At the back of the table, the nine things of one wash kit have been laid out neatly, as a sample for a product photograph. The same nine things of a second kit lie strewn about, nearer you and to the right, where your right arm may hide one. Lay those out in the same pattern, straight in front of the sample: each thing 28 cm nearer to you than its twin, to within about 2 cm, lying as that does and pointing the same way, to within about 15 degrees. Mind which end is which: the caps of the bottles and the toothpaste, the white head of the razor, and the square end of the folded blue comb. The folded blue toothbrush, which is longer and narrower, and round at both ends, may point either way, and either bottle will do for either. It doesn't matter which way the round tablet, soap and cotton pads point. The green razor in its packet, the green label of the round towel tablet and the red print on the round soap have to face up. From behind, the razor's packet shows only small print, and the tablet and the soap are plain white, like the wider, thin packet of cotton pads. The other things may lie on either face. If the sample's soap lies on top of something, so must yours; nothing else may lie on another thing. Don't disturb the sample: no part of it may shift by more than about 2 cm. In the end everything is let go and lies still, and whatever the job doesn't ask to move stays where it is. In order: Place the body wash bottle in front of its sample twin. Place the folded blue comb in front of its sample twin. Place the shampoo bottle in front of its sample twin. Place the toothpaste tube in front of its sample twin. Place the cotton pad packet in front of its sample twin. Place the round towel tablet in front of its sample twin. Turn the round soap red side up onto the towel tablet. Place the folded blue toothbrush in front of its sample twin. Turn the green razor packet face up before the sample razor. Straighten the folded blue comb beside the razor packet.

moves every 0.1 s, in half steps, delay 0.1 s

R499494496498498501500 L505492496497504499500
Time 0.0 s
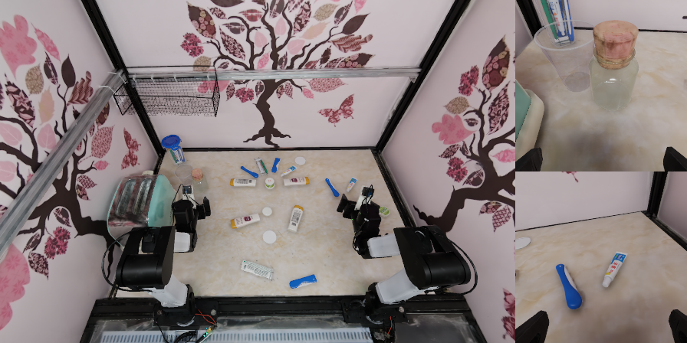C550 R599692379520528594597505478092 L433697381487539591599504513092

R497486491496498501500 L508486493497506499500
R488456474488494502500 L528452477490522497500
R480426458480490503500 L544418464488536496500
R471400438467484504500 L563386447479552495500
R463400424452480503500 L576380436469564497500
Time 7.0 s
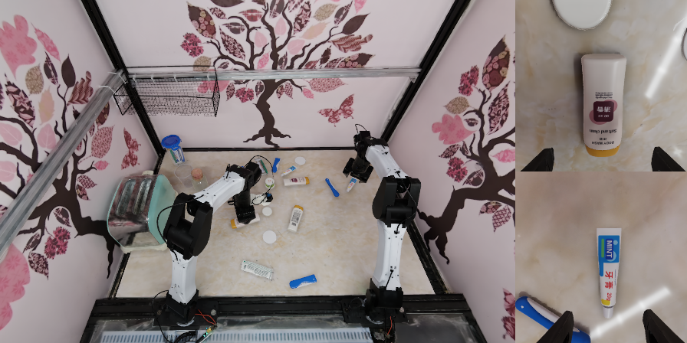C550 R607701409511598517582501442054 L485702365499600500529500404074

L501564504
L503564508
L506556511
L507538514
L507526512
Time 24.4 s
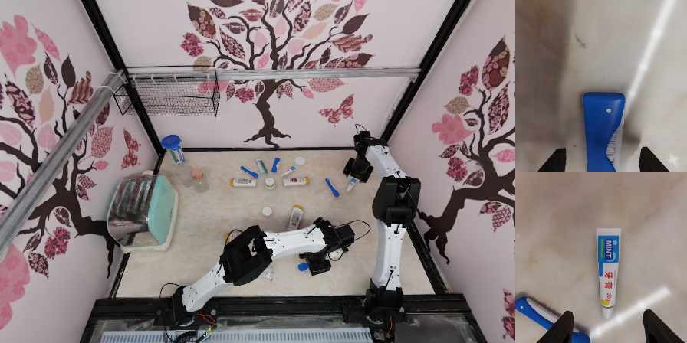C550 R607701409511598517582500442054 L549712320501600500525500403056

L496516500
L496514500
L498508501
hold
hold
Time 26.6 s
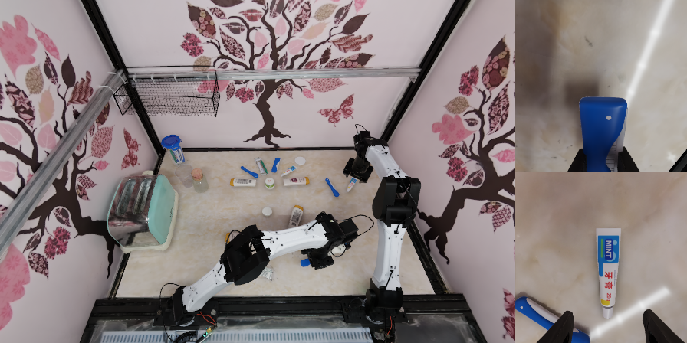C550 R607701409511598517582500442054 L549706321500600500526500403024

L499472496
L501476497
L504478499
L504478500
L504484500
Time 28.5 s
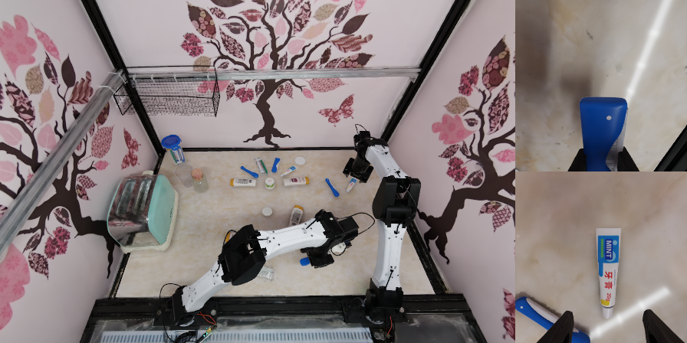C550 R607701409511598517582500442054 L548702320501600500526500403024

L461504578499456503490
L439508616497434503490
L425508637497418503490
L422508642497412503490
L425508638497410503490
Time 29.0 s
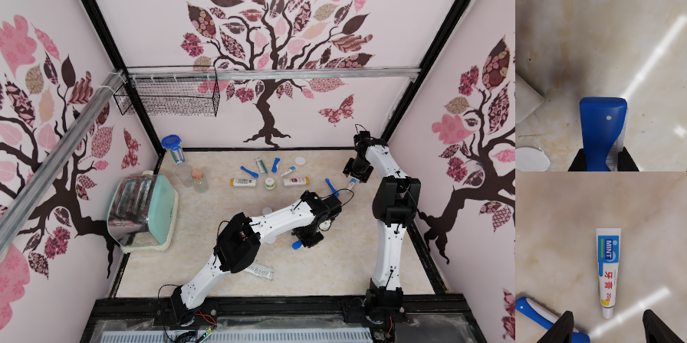C550 R607701409511598517582500442054 L540700340503600501555500417024

L428514633495412504490
L425528626491412505490
L429544603488422509490
L439550582488434509490
L458560543488456509490
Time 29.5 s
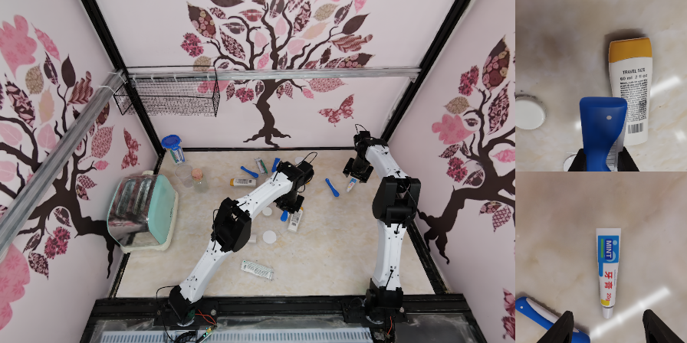C550 R607701409511598517582500442054 L528699369505600505590497457024

L471568515488472509490
L484570497490484508490
L491576493492490507490
L497570497493494505490
L500560500497496503490
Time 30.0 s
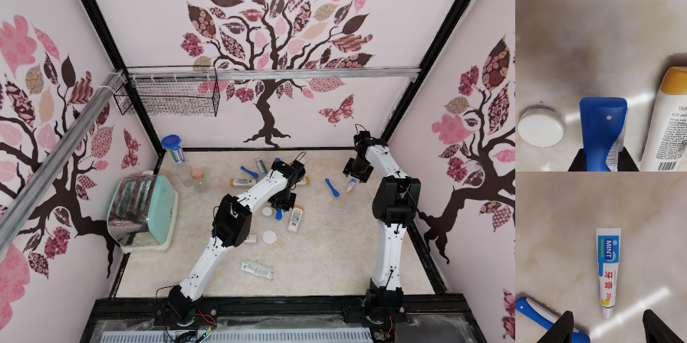C550 R607701409511598517582500442054 L523707373502600501596499471024

L501548502
L497546497495496504490
L494540496495496504490
L493536494495496504490
L493536492494496507490
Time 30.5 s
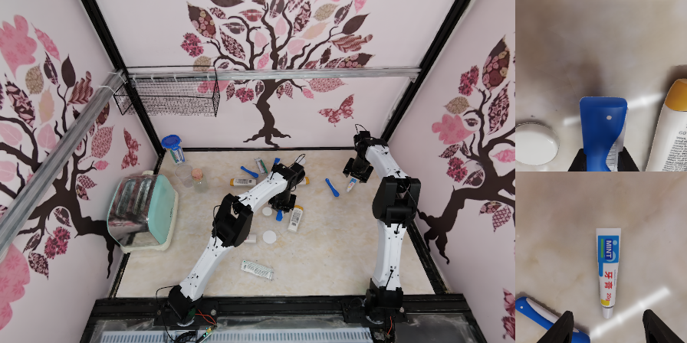C550 R607701409511598517582500442054 L524710374503600503596498471024

L493530492494498507490
L493528494495498504490
L493526494495498504490
L494522496495498504490
L497516497
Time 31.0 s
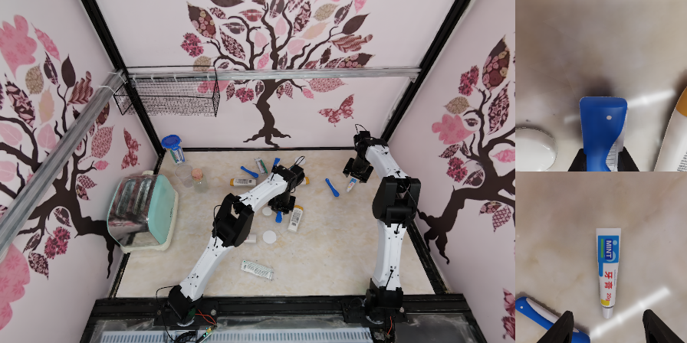C550 R607701409511598517582500442054 L523713373501600501596499472024

L499508498
hold
hold
hold
hold
L503496501
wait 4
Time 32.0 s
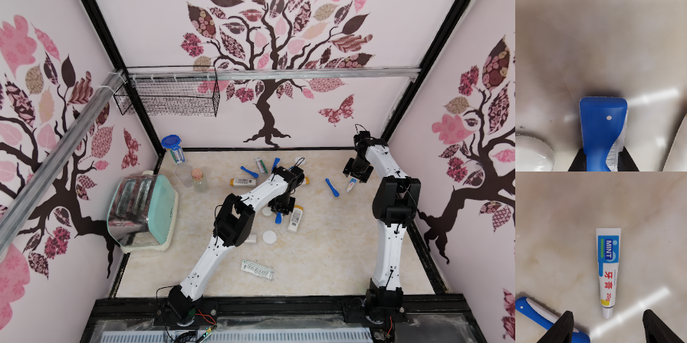C550 R607701409511598517582500442054 L523714373501600500596499473024

hold
hold
L500500500500500500514
L500500500500500500511
L500500500500500500508
hold
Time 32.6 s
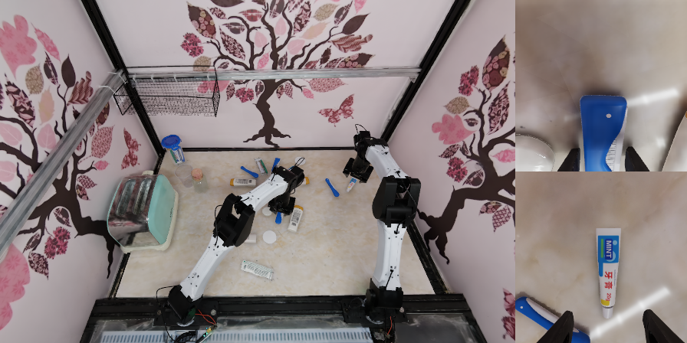C550 R607701409511598517582500442054 L523714373501600500596499473035

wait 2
L500482500
L498464501
L497442497
L492432490
L488448485494500507500
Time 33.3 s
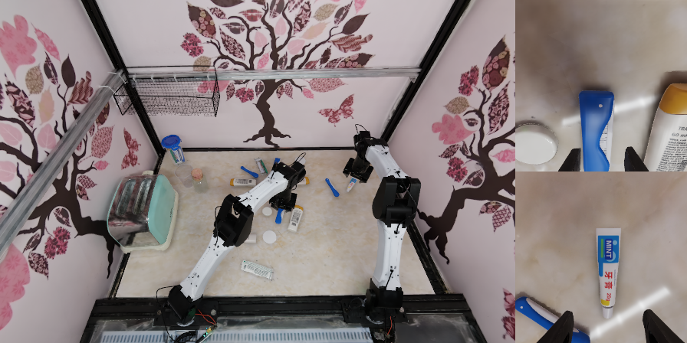C550 R607701409511598517582500442054 L525707375504600503596498473034

L484472480492500507500
L491496471495502508539
L503508467498504507539
L530500461511508502521
L559476463525510493500
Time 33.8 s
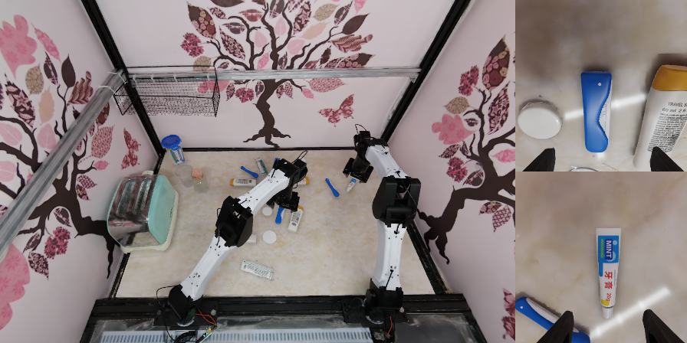C550 R607701409511598517582500442054 L525706371500600500596500472073

L572454471535512485500
L577440482539510479500
L553446500534504481500
L531458510527500486500
L511466519518498491500
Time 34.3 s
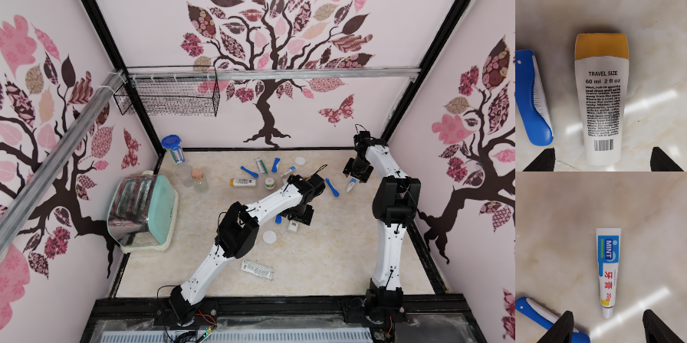C550 R607701409511598517582500442054 L537705362505599512593500462073

L501468519515496494500
L499468513511498494500
L498468511509498495500
L496468508509498495500
L496468508509498497500
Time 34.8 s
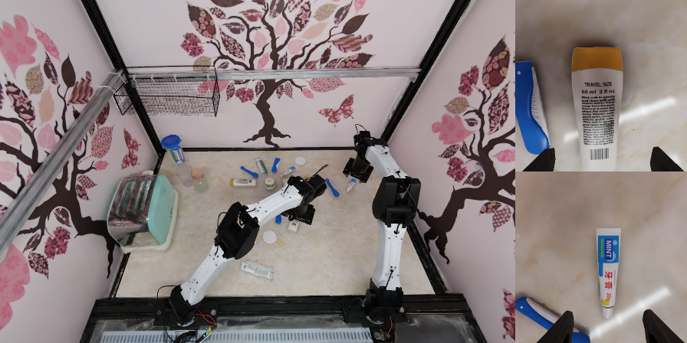C550 R607701409511598517582500442054 L538705363506599516593500463073

L496470508508498497500
L500476506505500496500
L500488504
hold
hold
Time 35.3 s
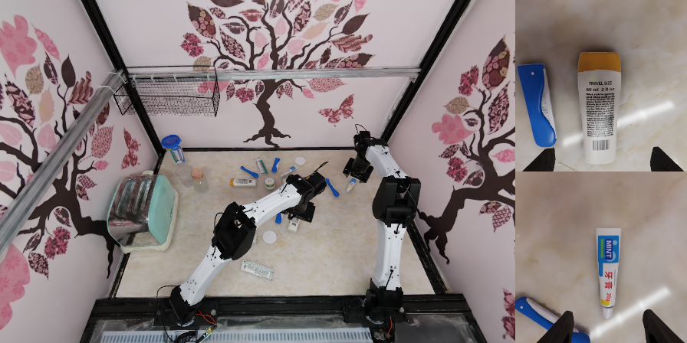C550 R607701409511598517582500442054 L538701364508598519593500464073

hold
hold
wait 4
L501516502500500500495
L502530506500500500495
L502550512
